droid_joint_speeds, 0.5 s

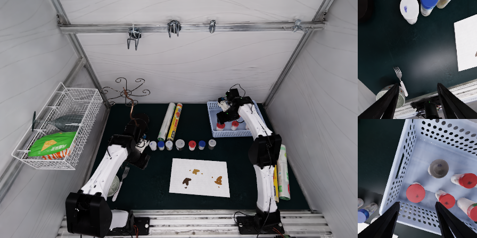R joints 9 136 134 -68 -3 -11, 532 -211 113, 32 11 -94, 35 -94 1, 68. L joints -8 80 66 -68 2 16, 258 263 133, 13 -5 -99, -42 -91 0, 75. Camera -83 62 905, 62 0 -78, -1 -100 -1

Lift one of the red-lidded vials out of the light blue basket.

[0.02, 0.19, 0.08, -0.02, 0.02, 0.02, 0.26, 0.00, 0.00, -0.01, 0.00, 0.00, 0.01, 0.20]
